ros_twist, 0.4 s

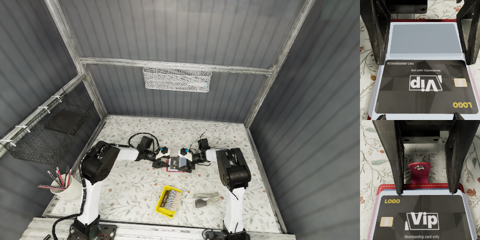R 365 -70 25, -2 88 -47, 100 2 0, 84. L 370 4 19, 2 -87 -49, -100 -3 1, 55. Camera -78 -69 843, 70 1 -71, 5 -100 3

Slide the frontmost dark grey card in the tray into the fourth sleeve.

right_twist: {linear: {x: -0.002, y: 0.000, z: -0.004}, angular: {x: -0.01, y: 0.02, z: -0.02}}
right_gripper: {position: 0.082}
left_twist: {linear: {x: -0.003, y: -0.003, z: 0.000}, angular: {x: 0.00, y: 0.00, z: 0.00}}
left_gripper: {position: 0.056}
